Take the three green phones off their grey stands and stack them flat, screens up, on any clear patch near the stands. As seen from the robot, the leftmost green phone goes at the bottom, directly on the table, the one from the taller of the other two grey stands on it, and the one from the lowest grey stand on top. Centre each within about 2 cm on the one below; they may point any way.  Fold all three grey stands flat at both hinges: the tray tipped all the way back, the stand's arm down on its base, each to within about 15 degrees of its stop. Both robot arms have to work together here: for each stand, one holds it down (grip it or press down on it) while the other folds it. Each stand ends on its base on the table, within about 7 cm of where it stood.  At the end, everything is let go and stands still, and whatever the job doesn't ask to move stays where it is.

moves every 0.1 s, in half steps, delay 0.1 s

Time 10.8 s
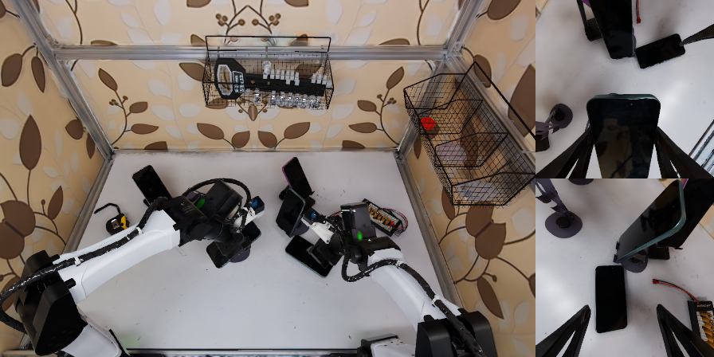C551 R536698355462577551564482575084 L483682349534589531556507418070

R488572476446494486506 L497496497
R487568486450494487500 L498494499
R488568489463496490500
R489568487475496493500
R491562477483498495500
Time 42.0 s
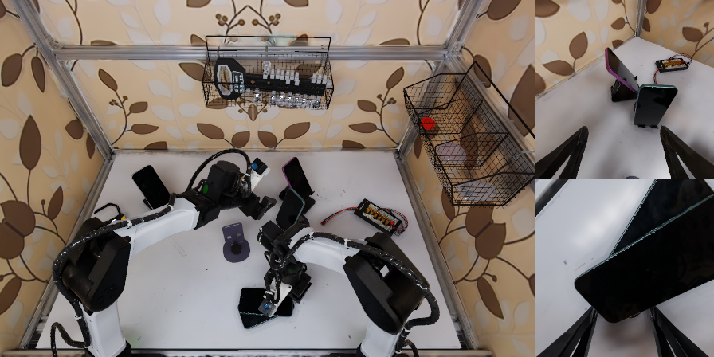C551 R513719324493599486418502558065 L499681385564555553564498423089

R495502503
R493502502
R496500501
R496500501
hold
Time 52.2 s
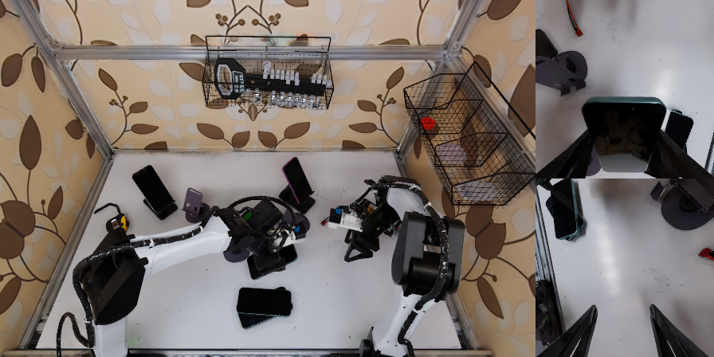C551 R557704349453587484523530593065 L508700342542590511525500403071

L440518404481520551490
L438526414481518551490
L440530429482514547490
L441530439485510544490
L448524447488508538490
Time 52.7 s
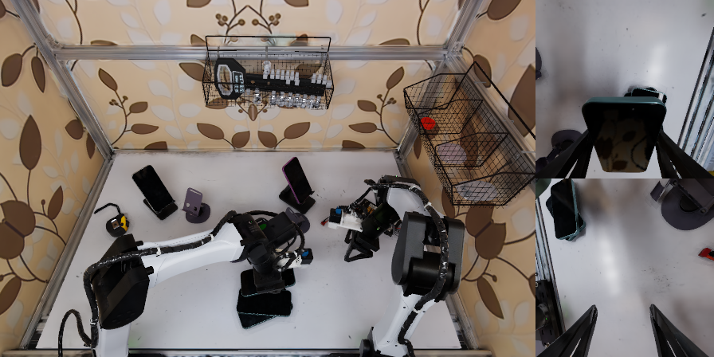C551 R557704349453587484523530593065 L505702328523597499512496401071

L454516455489508534490
L459512460490506530490
L460510465491506529490
L457510466491504527490
L458508471493502525490
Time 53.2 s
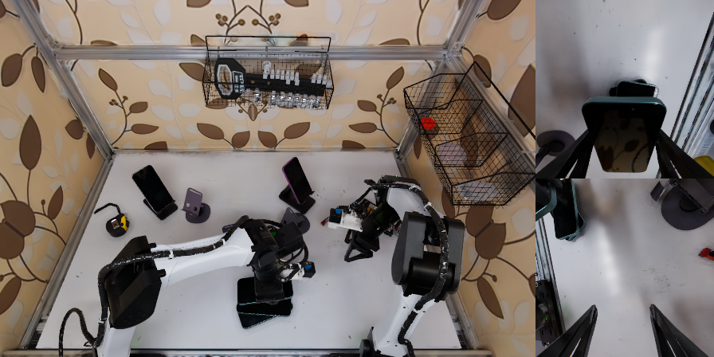C551 R557704349453587484523530593065 L504705323513599494508493401071

L461508473493502525490
L467508475493504525490
L469508475493504525490
L464506478494502523490
L460502479494500521490
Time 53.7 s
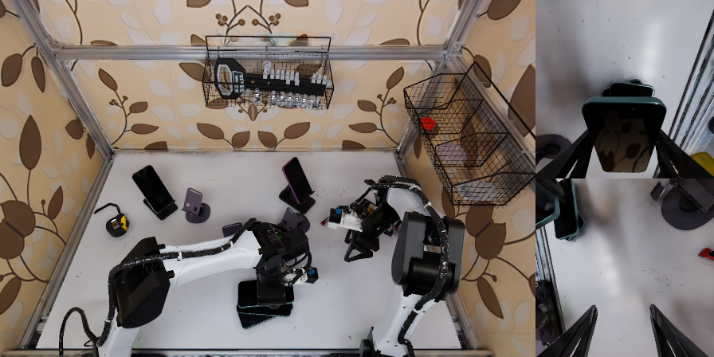C551 R557704349453587484523530593065 L505707321508599491505491401071

L459500483495500519490
L461498484495500517490
L461498484495500517490
L465498485496500515490
L471498486496500514490
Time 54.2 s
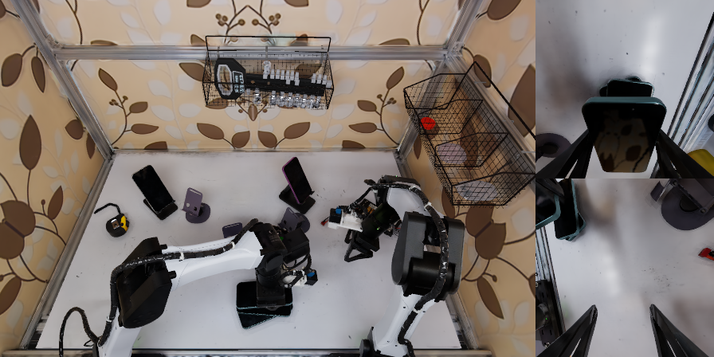C551 R557704349453587484523530593065 L503707320504599491505490401071

L478498490497500510490
L486498492498500506490
L493498496
hold
hold
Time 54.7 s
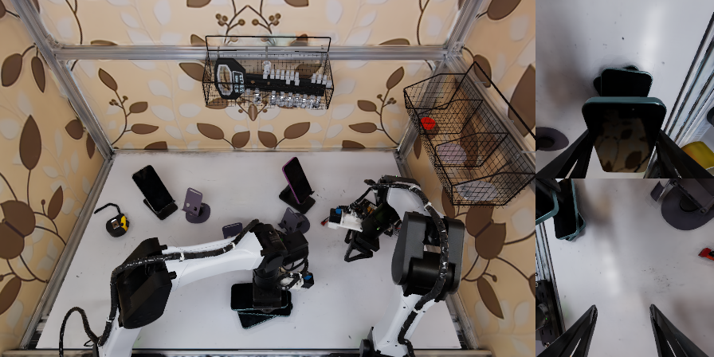C551 R557704349453587484523530593065 L500707319499599489505490401071

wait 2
L512506501
L524516502
L532534502
L539554502502498501490
L527560501
L514554502
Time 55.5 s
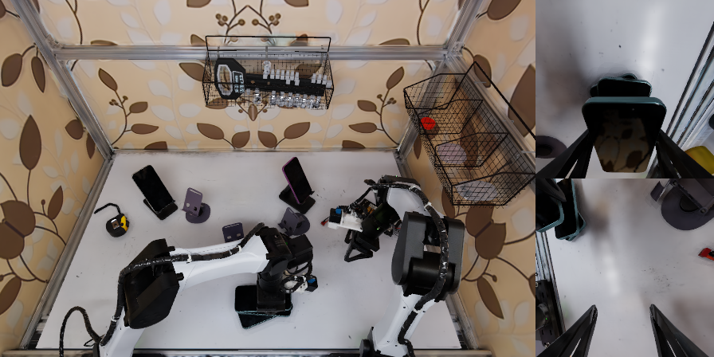C551 R557704349453587484523530593065 L503711318498599490504490401071

L505536503
L501528504
L503518505
L505514505
R486490498498502499500 L503512505
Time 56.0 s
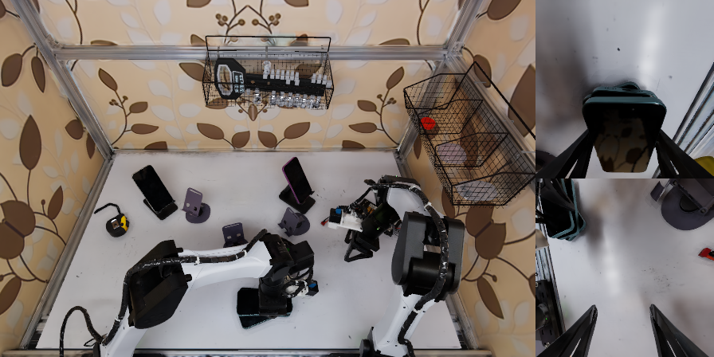C551 R557704349453587484523530593065 L504715317499600490504490401071

R472482497498504501500 L501512504
R446470501495508503493 L501512504500496500523
R424460507493510504493 L501512504500496500523
R408450511492512506500 L499510502499496502516
R404448512490514508482 L498510501
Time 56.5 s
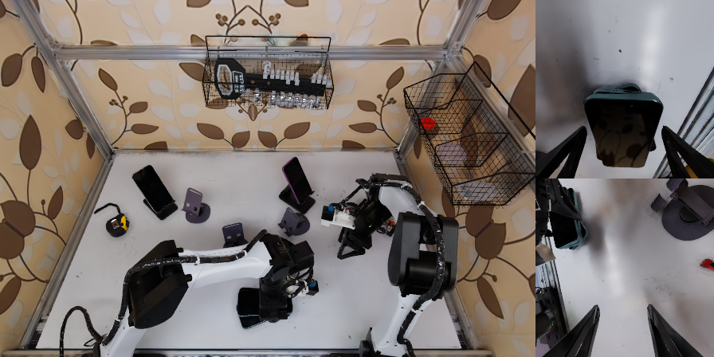C551 R550702351453587483525532591058 L504715317499600490505491401092

R404454510487518509482 L498508499
R404460510485518509490 L498508499
R426472506487516509500 L498506499
R426476506483518508482 L498500499
R421480509482520508482 L498494499
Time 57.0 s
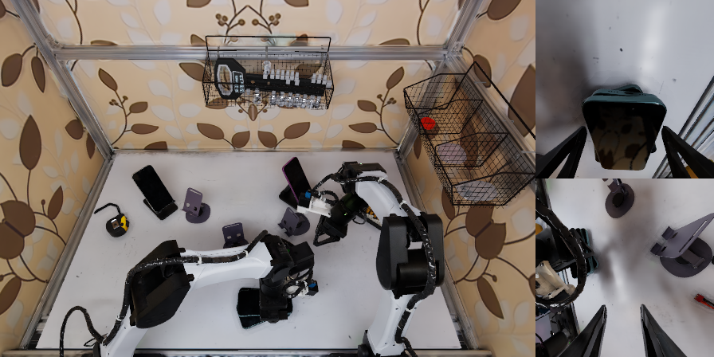C551 R534695354449584483530536588036 L504716317498599490506490401092

R408476513481522510491 L498490499
R425480510485518509500 L498488499
R425476512483524508484 L496474499
R421474517482532508484 L493458496
R421474517483530508494 L493452496
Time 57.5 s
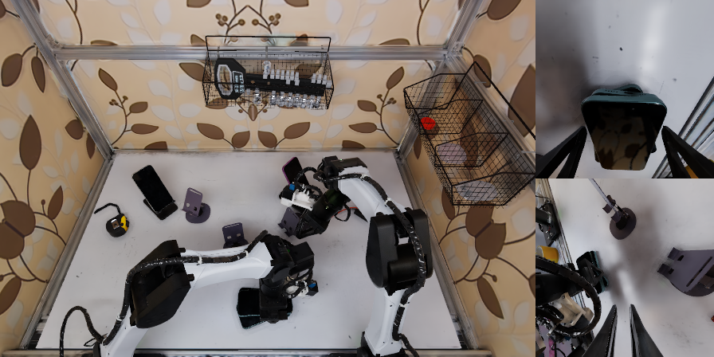C551 R521692356446582480539545580009 L503716317498599490506490401092

R417480518479534511496 L504428507503500495500
R420484521475542510500 L514408518506496491500
R414504527474544512500 L519410532516490486500
R408520530474542514500 L513426536521482483500
R418522528480532513500 L502444533520482487500
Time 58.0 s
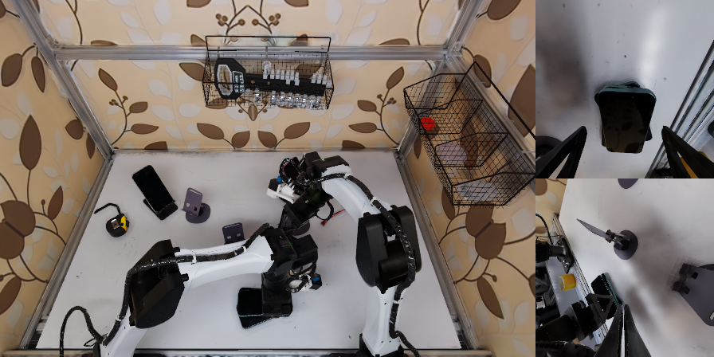C551 R508691359440578481554556563000 L505709319499600493508493401092

R423538526484526514500 L498454532523478483500
R426546522487520517500 L495460534525476482500
R421556519487516517500 L493462533526474478500
R437544513492510514500 L504460532522480479500
R437546513494508515500 L507458535524480477500
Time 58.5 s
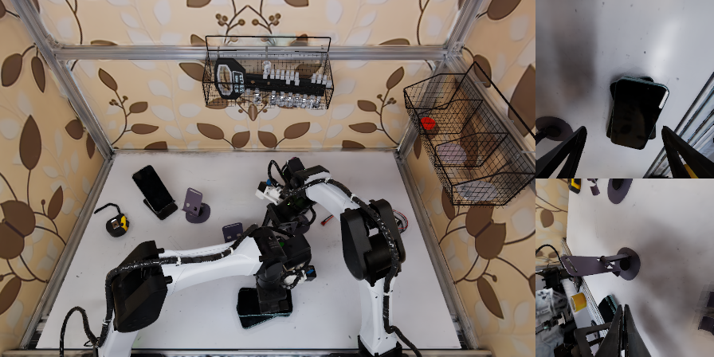C551 R496700362434573482559566547000 L502706322503600503520503402092

R435546512495506517500 L507460537527478476500
R428556514495504517500 L498462539529476475500
R433562505495502517500 L497456543534472472500
R443558498498502516500 L500452549540468467500
R461530498500500515500 L501452554544464464500
